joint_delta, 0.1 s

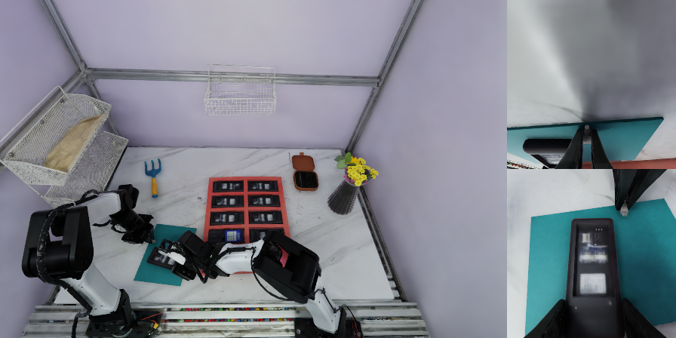R joints 67 120 70 5 -6 -8, 185 185 21, 16 67 -72, 97 -23 0, 55. L joints 10 99 56 -52 13 -68, 261 310 20, -6 -24 -97, 98 -19 -1, 9. Camera -98 -54 862, 65 0 -76, 3 -100 3

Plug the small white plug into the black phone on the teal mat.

R500500500500500500486 L532458466488495542491
